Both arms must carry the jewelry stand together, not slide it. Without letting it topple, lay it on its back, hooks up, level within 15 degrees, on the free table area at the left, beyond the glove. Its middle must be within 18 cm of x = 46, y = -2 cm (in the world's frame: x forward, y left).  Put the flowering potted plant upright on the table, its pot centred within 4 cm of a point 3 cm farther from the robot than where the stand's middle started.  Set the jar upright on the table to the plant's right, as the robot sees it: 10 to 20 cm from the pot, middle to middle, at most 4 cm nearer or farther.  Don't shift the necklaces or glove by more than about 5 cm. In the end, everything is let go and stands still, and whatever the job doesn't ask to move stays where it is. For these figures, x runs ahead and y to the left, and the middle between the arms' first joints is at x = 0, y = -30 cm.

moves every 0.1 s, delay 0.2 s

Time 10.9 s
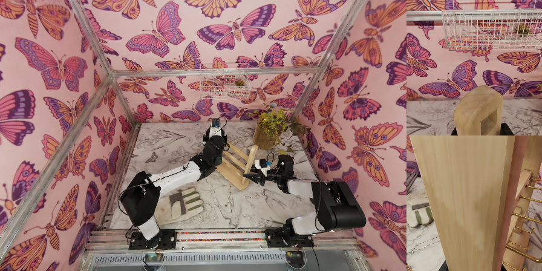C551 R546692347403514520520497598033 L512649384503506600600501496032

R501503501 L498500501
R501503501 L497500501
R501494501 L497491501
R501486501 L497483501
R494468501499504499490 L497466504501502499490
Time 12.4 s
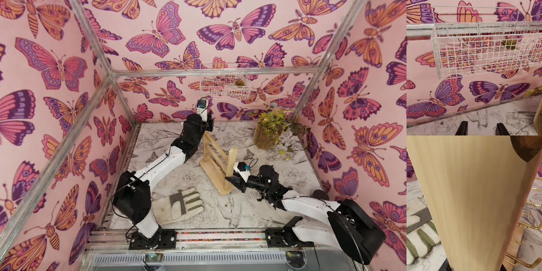C551 R523687341414525544545501589034 L504638399534508594594498466026

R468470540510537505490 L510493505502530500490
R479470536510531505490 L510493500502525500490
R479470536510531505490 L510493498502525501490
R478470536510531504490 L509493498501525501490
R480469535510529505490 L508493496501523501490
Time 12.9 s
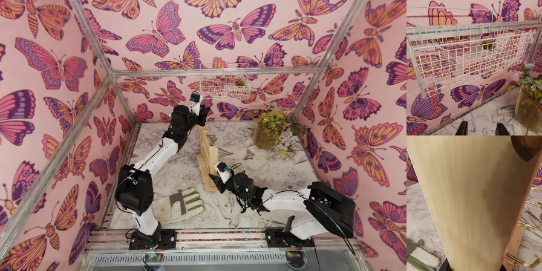C551 R506688345430526566569498573034 L504638406560506580580496441026

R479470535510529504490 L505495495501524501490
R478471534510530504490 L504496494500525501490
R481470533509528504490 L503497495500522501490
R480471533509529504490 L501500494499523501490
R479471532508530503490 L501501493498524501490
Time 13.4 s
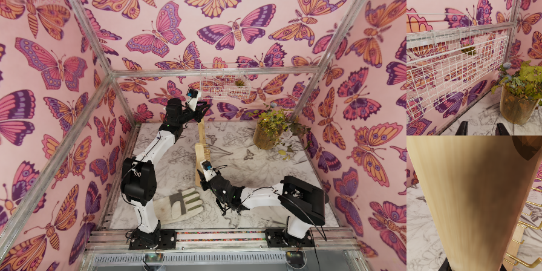C551 R492688351449525583585496553034 L504637409578504563563497422026

R483471531508528503490 L499501493498522501490
R482473531508528503490 L497504493497522502490
R482474531508528502490 L496505492497523502490
R487474528508526502490 L496505493497520501490
R494484524507522502490 L494516493497515501490
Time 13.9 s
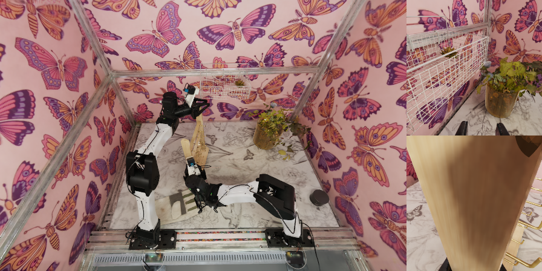C551 R479688357471523593595494531034 L504636410591503542542498409026

R502491518506518501490 L495524492496512501490
R503496518507517502490 L495529493496511501490
R504501520506516502490 L494535497496509502490
R506501519505513502490 L493536501495506502490
R508505519504511502490 L492541504494504502490
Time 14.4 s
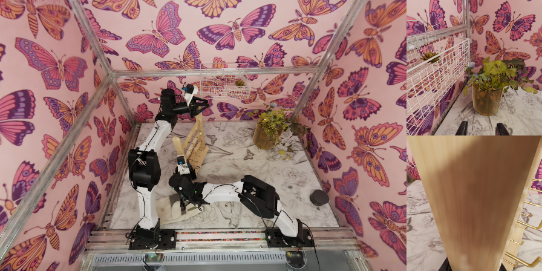C551 R472689360486520597598493516034 L504635408596501526526500404026

R510509519503509502490 L492545505494502503490
R510512519503509502490 L492548506493501503490
R510515519503509502490 L492551506492501504490
R510518519502508502490 L492554507491501504490
R511520519502508501490 L491557507491501504490
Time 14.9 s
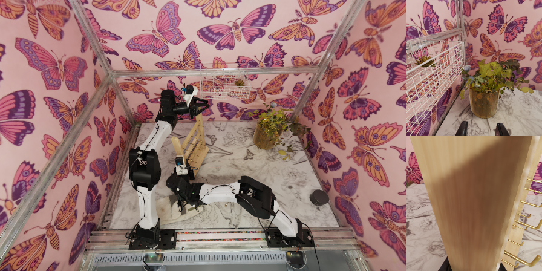C551 R471688360489518598599493513034 L505635407597499523523502403026

R511523519501508501490 L491559507490501505490
R511523519501508501490 L491557507489501505490
R511523519501507501490 L491557507488501505490
R511522519500507501490 L491557507488501505490
R511523519500507500490 L491557507488501505490
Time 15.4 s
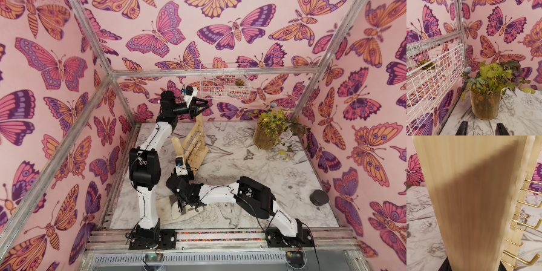C551 R470688360489516598599494512034 L505635406597497523523505403026

R511523519500507500490 L492557507488500505490
R511523519500507501490 L491558507488500506490
R511522519500507501490 L491558507487501506490
R511522519500507500490 L492558507487501506490
R511522519500507500490 L491558507487500506490
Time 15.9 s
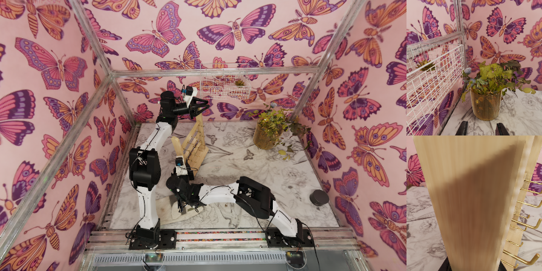C551 R470688360490516598599494512034 L505635406597496523523506403026

R510519517500507500490 L493545507487500506490
R509516515500507500490 L495532507487501506490
R508512513500507500490 L496521507487501506490
R507509511500507500490 L496510506488500505490
R506507509500507500490 L496502505489500503537
R505506507501507500490 L494492503491499502537
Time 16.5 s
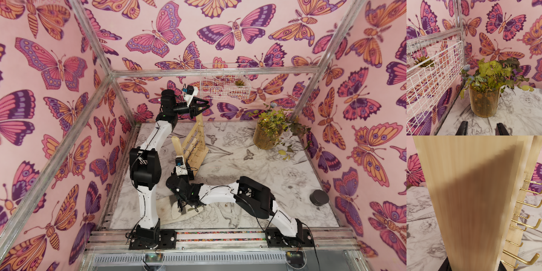C551 R470688361490516598599494511034 L505636407598500521521503402026

R505506507501506500519 L493486502493499501530
R501507507500503498519 L494486501494499501500
R499507505500501497517 L493492500494500501500
R495504503 L492497500493500501500
R494499495 L490501500493500501500
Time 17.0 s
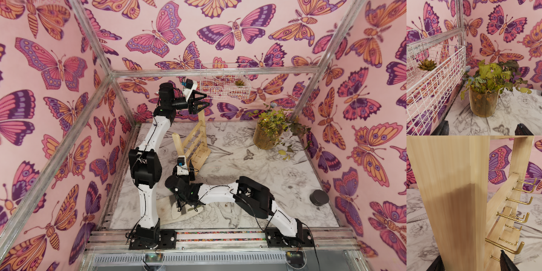C551 R473690361497516599600493504051 L504629408598502522522501402061

R494497487500498502500 L490501499494500501500
R501496476499495502500 L494493490493495501500
R506494465499491502500 L498485481492491502500
R506487469499491504500 L500482477492491502500
R505475482500489509500 L503471465494487503500
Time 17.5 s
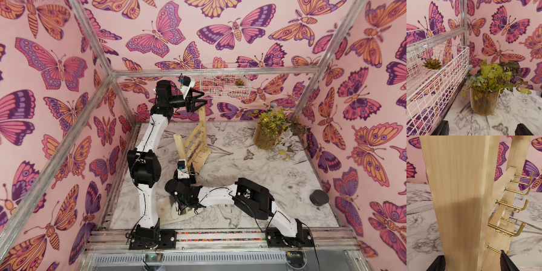C551 R476694356498517599599488504051 L501628409597504525526496403061

R505472495500487513500 L510469456495484504500
R503476500499487512500 L511478459494486504500
R501480508498484511500 L508485458494483504500
R500482515497481511500 L503496461492480505500
R500483516498483510500 L499505469490482505500
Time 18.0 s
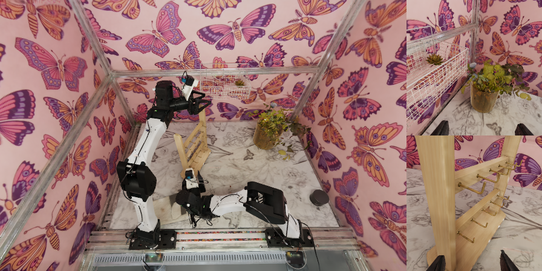C551 R484695347488520597598486515051 L504619397591510540541493409061

R499483519497480510510 L500506466491482505508
R498484520497476511510 L498509463492480505508
R498484517497476511506 L498514465491482504505
R500483518497474511507 L497514464492482504500
R498482516498471512507 L494515466493480503500
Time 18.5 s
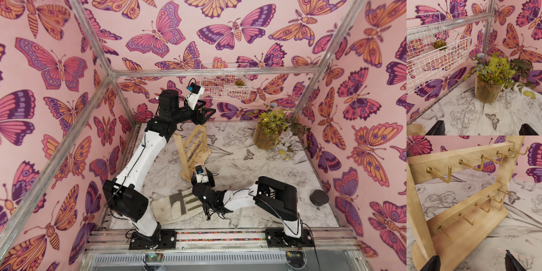C551 R493700354475528593595488530061 L507621383580521557559491420069

R494480510499473512500 L493518472493483503500
R494478511500472512500 L493520471493483502500
R491476510501470513500 L491520471495481502500
R491475509502472512500 L491520473495483502500
R493473512503472512500 L491519470496483501500
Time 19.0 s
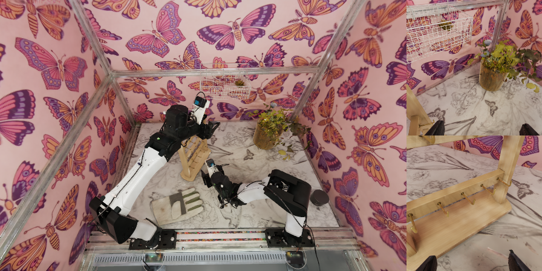C551 R502705360456537582587495549067 L508628371567530568573490433069

R492471512504470513500 L488520471497481500500
R492470511505471512500 L488521473497483500500
R495469515506471512500 L487524475498482499500
R496469517508470512500 L483526480499479498500
R496469518508470512500 L484529481499479498500
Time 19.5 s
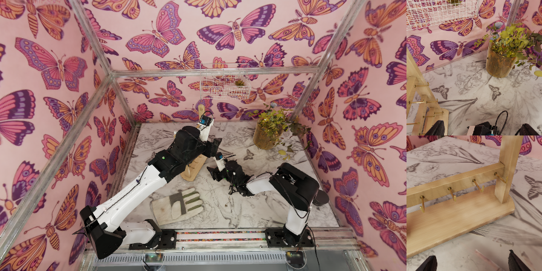C551 R509708367439540568576504565067 L509638358553537576583493445069

R494469522509471512500 L482529486499479497500
R491471523510470512500 L479529491500477496500
R493475523510470511500 L476532493500476496500
R493480523509471510500 L475533493501477496500
R492483523509471509500 L474533495502477496500
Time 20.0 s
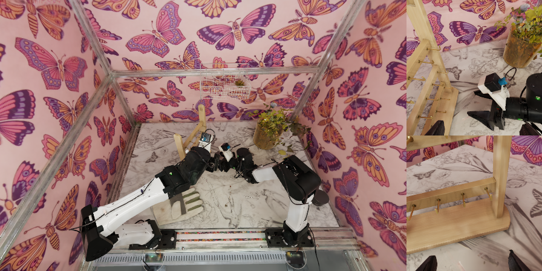C551 R514705378422534553559511580067 L506653351535541584593496464069

R490484522509471509500 L473533495503477496500
R491485512509476508500 L478520497503482495500
R492488512509477508500 L478521497504482496500
R492491514509477508500 L476526498504482497500
R491493523510476508500 L473537495504480499500
